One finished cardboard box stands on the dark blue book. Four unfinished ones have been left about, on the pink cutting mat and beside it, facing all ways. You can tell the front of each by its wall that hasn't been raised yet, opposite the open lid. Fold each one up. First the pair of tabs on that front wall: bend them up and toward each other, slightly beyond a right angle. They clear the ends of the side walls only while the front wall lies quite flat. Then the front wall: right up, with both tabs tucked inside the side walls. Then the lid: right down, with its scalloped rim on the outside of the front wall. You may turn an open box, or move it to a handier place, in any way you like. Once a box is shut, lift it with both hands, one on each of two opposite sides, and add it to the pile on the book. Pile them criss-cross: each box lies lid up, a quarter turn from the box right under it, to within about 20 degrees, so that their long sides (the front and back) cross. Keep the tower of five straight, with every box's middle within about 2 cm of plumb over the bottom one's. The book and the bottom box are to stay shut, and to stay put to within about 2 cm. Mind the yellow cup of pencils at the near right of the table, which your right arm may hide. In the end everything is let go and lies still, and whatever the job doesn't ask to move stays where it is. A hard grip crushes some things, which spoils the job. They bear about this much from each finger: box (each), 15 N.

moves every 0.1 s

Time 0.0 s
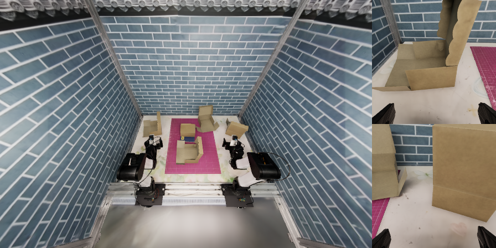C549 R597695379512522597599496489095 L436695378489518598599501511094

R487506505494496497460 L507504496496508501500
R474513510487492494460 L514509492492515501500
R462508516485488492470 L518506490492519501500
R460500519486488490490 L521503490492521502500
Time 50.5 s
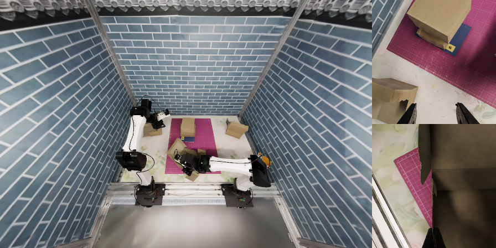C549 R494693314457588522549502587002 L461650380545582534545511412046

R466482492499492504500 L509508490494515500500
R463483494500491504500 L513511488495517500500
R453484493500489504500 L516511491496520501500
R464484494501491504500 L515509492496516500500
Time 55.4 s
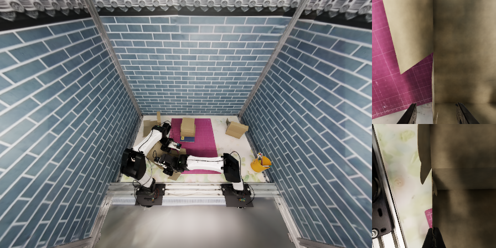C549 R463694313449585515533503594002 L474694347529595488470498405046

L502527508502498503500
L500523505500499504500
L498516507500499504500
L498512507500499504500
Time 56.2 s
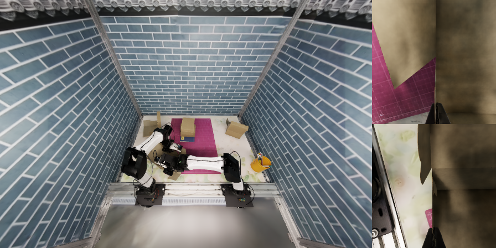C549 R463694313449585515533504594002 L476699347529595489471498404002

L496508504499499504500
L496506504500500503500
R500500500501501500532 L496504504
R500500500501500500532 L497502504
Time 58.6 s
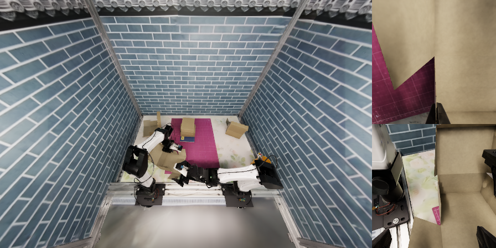C549 R485680302414544527532504595093 L475701348526596488471496404002

R524502492506500516500
R518505494504499511500
R510505497503500508500
R507507498502500504500
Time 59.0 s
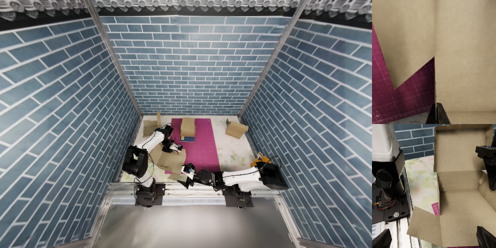C549 R492682300410534528532504595093 L475701348526596488471496404002

R507511497
R507512497
R507513497
R506512497500499499500
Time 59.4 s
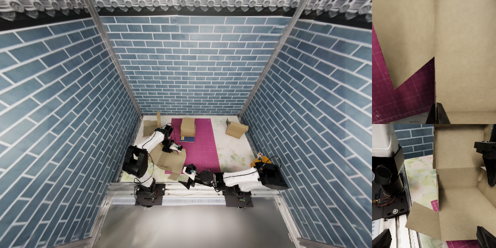C549 R494685300410534529532504595093 L475701348526596488471496404002

R506512497
R506512497
R506513497
R504510497
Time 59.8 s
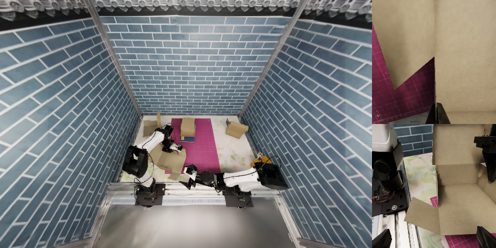C549 R495687300410534529532504595093 L475701348526596488471496404002

R503508497
R502507497
R502507497
R502508497
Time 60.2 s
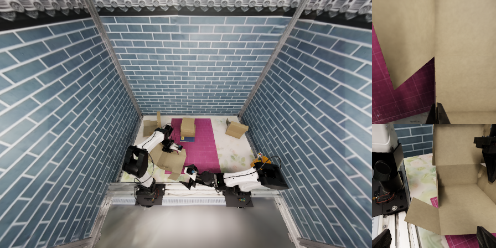C549 R495687300410533529532504595093 L475701348526596489471497404002

R502508497
R502507497
R500505498
R500504499
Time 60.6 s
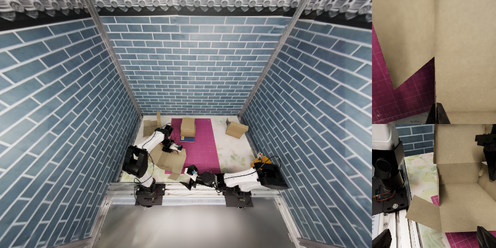C549 R496687299410533528531504595093 L475701348526596489471497404002

R500504499
R500504500
R500504500
R500502500
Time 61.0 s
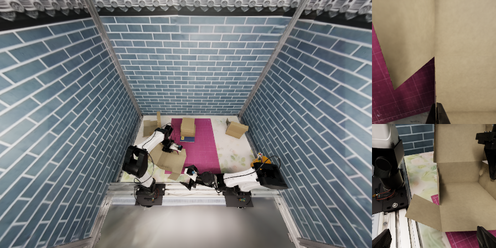C549 R496688299410534528531504595093 L475701348526596489471497404002

hold
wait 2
L500493500498501494500
L501485500495502488500
L502486499495502489500
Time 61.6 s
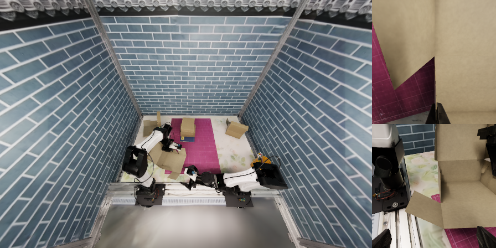C549 R496688299410534528531504595093 L475698349531594488471498404002

L502492497495502492500
L503501493495503496500
L503504493495502497500
L502504495496501498500
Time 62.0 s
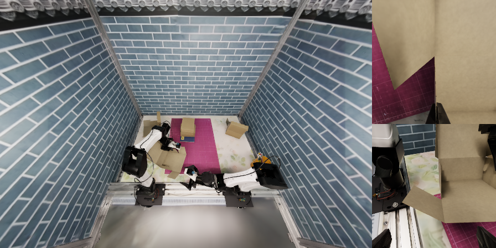C549 R496688299410534528531504595093 L475696349535593486469498405002

L502504497497501498500
L501505497
L500505498
L499504499
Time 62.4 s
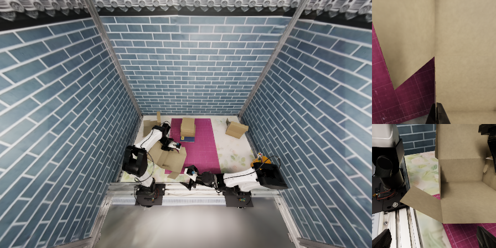C549 R496688299410534528531504595093 L476696348536592485468497405002

L499503499
L499502499
L499502499
L499501498
L499501499
L499501498
L500501498
L500501498
hold
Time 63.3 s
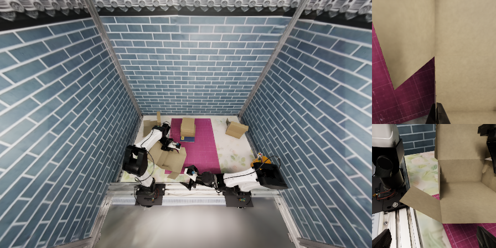C549 R496688299410534528531504595093 L476697348536592484469496405002

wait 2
R497494497498501491500
R494487495496502483500
R479482499497501490500
R469484505498500499500
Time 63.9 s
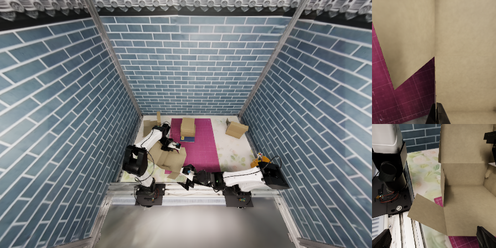C549 R491683298413541527530503595093 L476697348536592484469495405002

R466501510499500503500
R469507508499499503500
R481505510500499505500
R492505510500499506500
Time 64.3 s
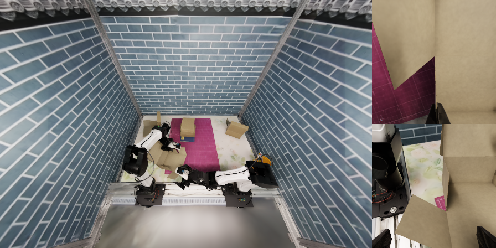C549 R485690301414545525530503595093 L476697348536592484469495405002

R499511511501499505500
R507521514500498500500
R511523516500498497500
R506498522500498498500
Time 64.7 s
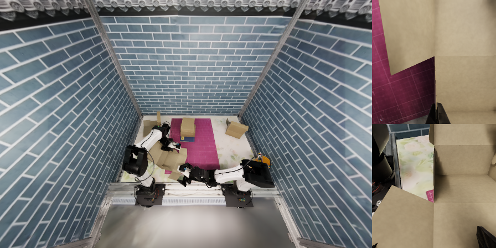C549 R488697306415547526530503595093 L476697348536592484469495405002

R499478524
R497467528500497502500
R494458530501497505500
R499469528501498504500
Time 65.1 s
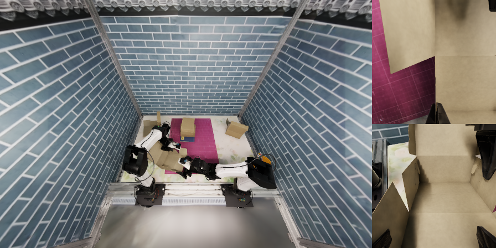C549 R489690317415546527532503595093 L476697348536592484469495405002

R504484524500498501500
R517492505499497499500
R527490491499496499500
R533487480500495499500
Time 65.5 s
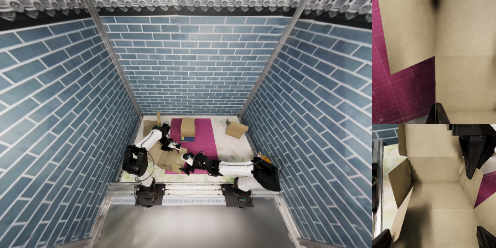C549 R495688320415547526531504595093 L476697348536592484469495405002

R528489499500495500500
R519494519500494500500
R514500533500495500500
R509499534501496501500
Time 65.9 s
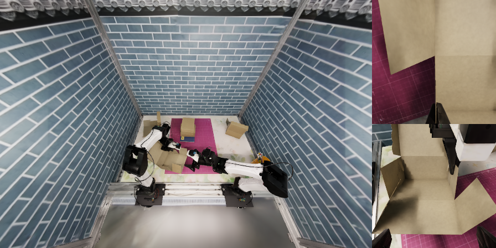C549 R503686327415546525531504595093 L476697348536592484469495405002

R503495532502496503500
R500488536503498505500
R498484531504498506500
R482485526505500507500
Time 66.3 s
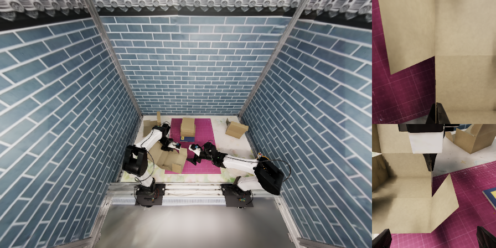C549 R506688338415546527532504595093 L476697348536592484469496405002

R467489521505501507500
R463492520505503507500
R476503509503503504500
R490512501501504503500
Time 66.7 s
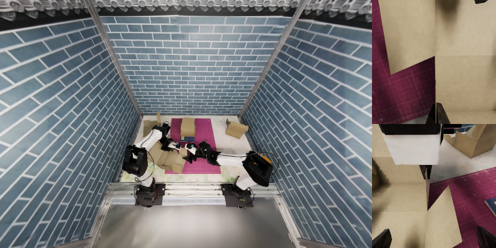C549 R499691341415544528532502595093 L476697348536592484469496405002

R497517496499504501500
R494507486497504499500
R488491480497504499500
R482476474498504501500
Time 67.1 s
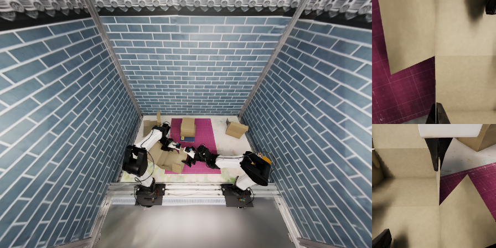C549 R497695335416548527532503595093 L476697348536592484469496405002

R480468473500504503500
R484470483500505504500
R490483485499504502500
R495495484498503500500
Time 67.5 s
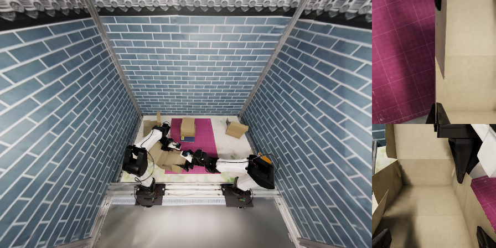C549 R492690326416547527532503595093 L476697348536592484469496405002

R510490485499502501500
R525481487500501503500
R533478493500501504500
R523492490502502508460
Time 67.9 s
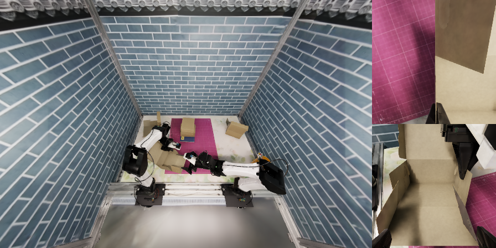C549 R498685321414543528532502595084 L476697348536592484469496405002

R512513486503503510460
R506535484501502507465
R501534488500502506486
R497523496500503507492
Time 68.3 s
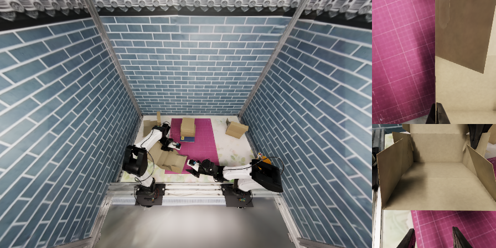C549 R503701315415546527531502595041 L476697348536592484469496405002

R494504500501503509500
R481500505501502506500
R469500510500502503500
R462506513499502500500
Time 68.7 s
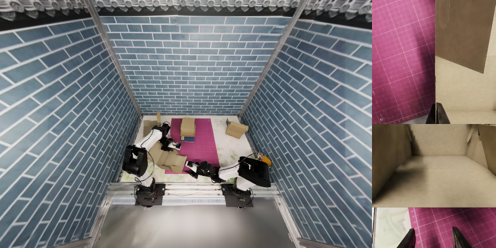C549 R499706316416546527532502595041 L476697348536592484469496405002

R471488509498502499500
R485470505497502497500
R482458506498502499500
R473454509499502501500
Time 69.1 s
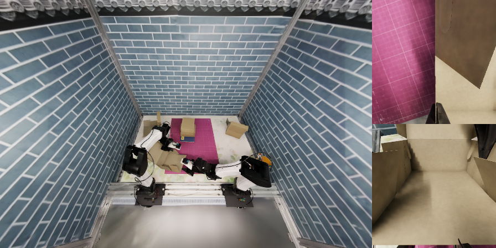C549 R492697319415546527532502595041 L476697348536592484469496405002

R468471510
R472488509498501499500
R476501507497501498500
R481504506497502498500
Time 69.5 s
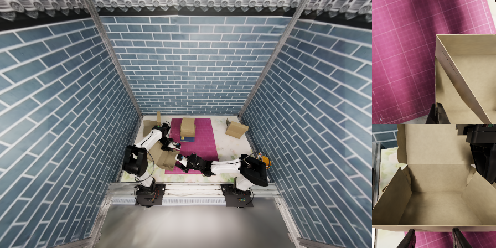C549 R483692322415546527532502595041 L476697348536592484469496405002

R482500505
R483495505
R483495504499501502500
R485496504
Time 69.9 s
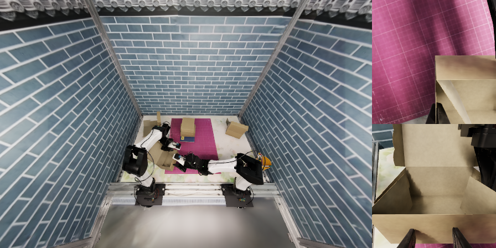C549 R479693323416547527532503595041 L476697348536592484469496405002

R485497504
R485495504500501503500
R488495503500501503500
R491493502500501503500
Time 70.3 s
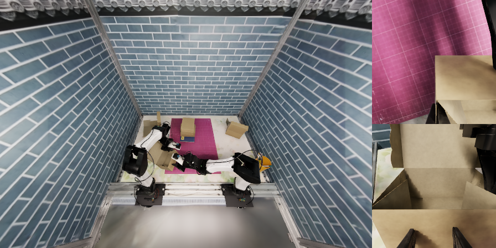C549 R478693324416547527532503595041 L475697348536592484469496405002

R493491502500500504500
R493491502500500504500
R493491502500500504500
R493491502500501503500
R493491503500501503500
R493491503500501503500
R494492502500500503500
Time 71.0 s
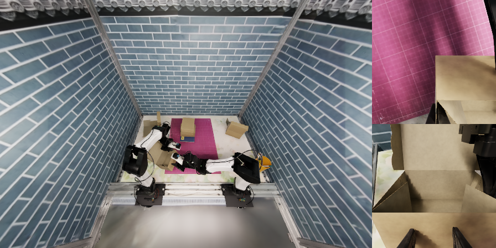C549 R477692324415546527532503595041 L475697348535592484469496405002

R495495501
R496495501
R497495501
R498495501
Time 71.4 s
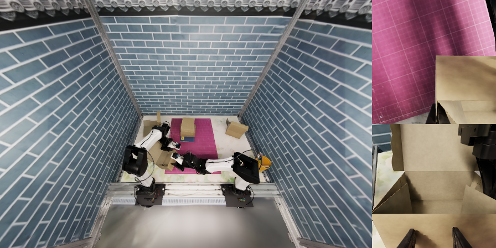C549 R476692324415546527532503595041 L475697348535592484469496405002

R498496501
R499497500
R499497500
R499497500
hold
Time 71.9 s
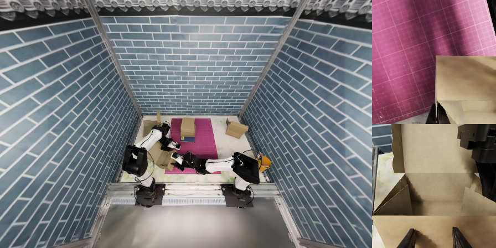C549 R476691324415545527532503595041 L475697348535592484469496405002

hold
hold
hold
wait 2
R515497496500501499500 L501500500
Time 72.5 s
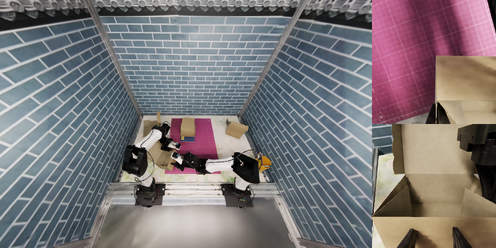C549 R476691324415544528532503595041 L475697348535592484469496405002

R529494492499502498500
R532494491499503497500
R531497481499503499500 L497501501
R526508474499504499500 L495503502501500504500
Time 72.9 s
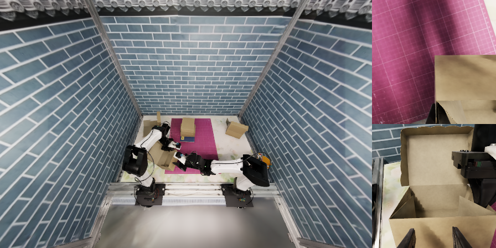C549 R481683321412539529533503594041 L477696348540590483469496405002

R526525463498501495500 L499499503502506507500
R524528461498499493500 L504495504502512511500
R520521475498500494500 L504494505502512510500
R517514489499502496500 L508493509503515511500
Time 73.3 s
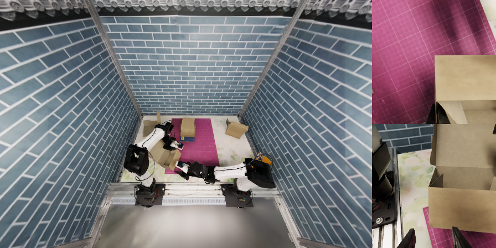C549 R484688309412541525529503596041 L480693348534592482460497408002

R514512499499504496500 L511493509503517513500
R514513502499504496500 L518493511505521515500
R514513500499503495500 L523494510506522515500
R513513499499502495500 L525501508506522515500
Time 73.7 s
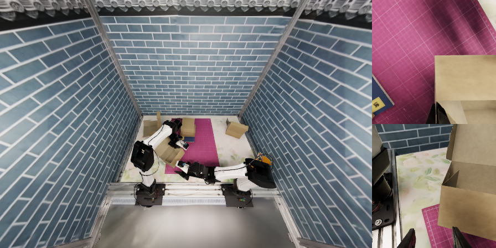C549 R484688310413540527531503595041 L490690351523596482442498418002

R513514499499501495500 L527506508506521514500
R511513499499501495500 L517508507504515512500
R508511499499501496500 L518511506505514510500
R505507500499501497500 L521513506507514509500
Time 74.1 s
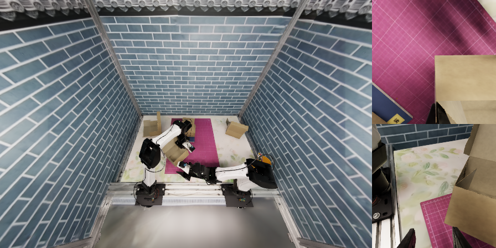C549 R487690309414543528532503595041 L500691351513598482429497430002

R503504500 L525513508508514508500
R501502499 L531517508510516506500
L534518511512516505500
L534519513513515504500
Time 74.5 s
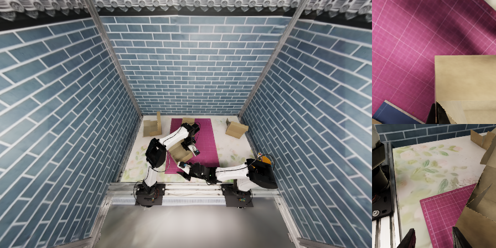C549 R487691309415544528532503595041 L511695349507599486419498442002

L536521511514517504500
L535524508515518505500
L524519509513514505500
L517519509512512506500
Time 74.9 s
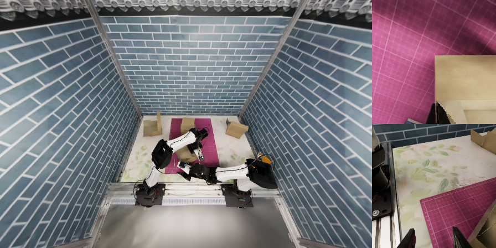C549 R487691309415544528532503595041 L521701346503600494410500457002

L512520509511511506500
L506523509509508506500
L500526508506504506500
L496526506503502506500
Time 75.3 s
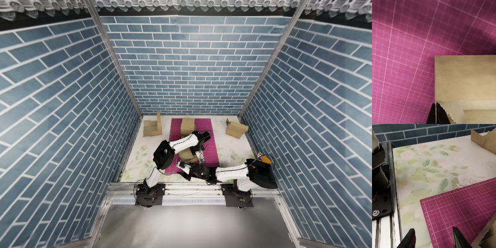C549 R487691309415544528532503595041 L524704346501600498407501462002

L493525507502501506500
L494519509503501505507
L495515509503501505507
L495513509503501505505
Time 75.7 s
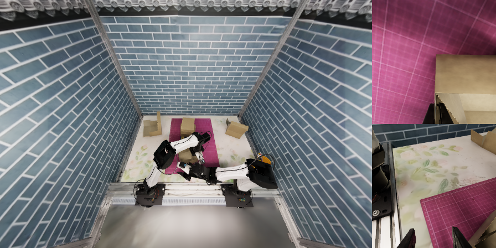C549 R487691309415544528532503595041 L523707345501600498407500462007

L495512509503501504500
L495512509503501504500
L495512508503501505500
L491500503500501507500
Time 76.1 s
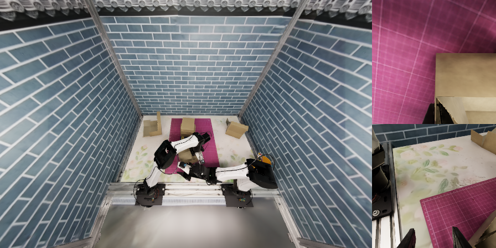C549 R487691309415544528532503595041 L523709346498600499407498463007

L489487498498501508500
L490480496498500506500
L496474498499500502509
L498477499500499500509
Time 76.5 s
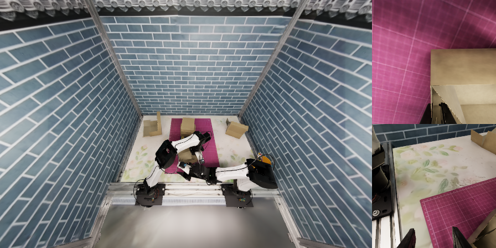C549 R487691309415544528532503595041 L521706346494600498407493464013

L501476501501499499504
L503477501501499498500
L502478501
L502480501501499498500
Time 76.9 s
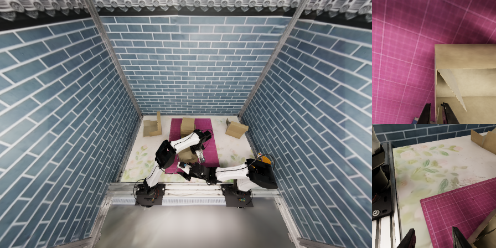C549 R487691309415544528532503595041 L522701347495600499407495464016

L501482501
L502483501501499498500
L502482501501498497500
L502485500500498498500
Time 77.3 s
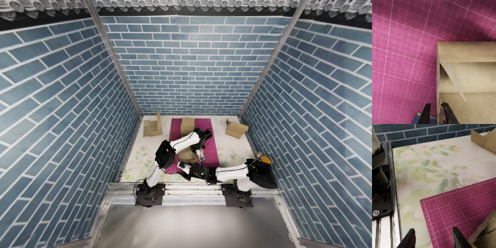C549 R487691309415544528532503595041 L523699347496600499407496464016

L501487500
L501488499
L500491499
L500492499
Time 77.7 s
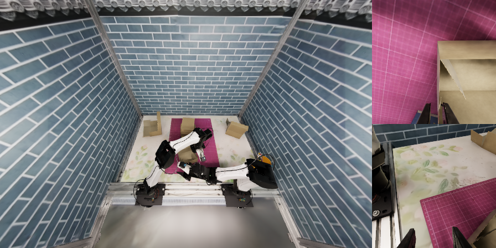C549 R487691309415544528532503595041 L523698347496600500407496464016

L501492499
L502493499
L501495498
L500497498
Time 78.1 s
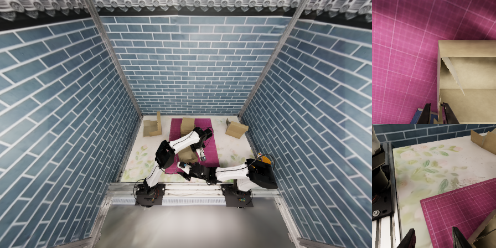C549 R487691309415544528532503595041 L523696347496600500407496463016

L500498499
hold
hold
hold
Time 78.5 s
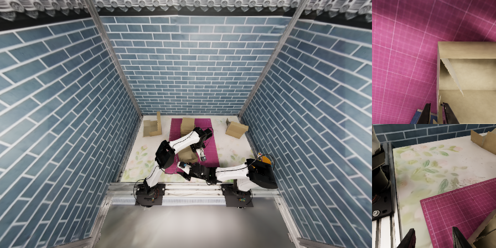C549 R487691309415544528532503595041 L523696347497600499407496462016

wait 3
L495485501501496498500
L489471502501492496500
L485462502501489495500
L482453504501487493500
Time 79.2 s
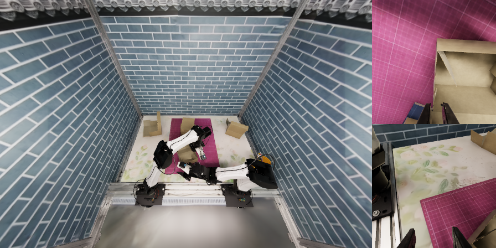C549 R487691309415544528532503595041 L521690347500600499410500456016

L480452504500487492500
L482459502499488493500
L479462502498488493490
L477463503498487492490
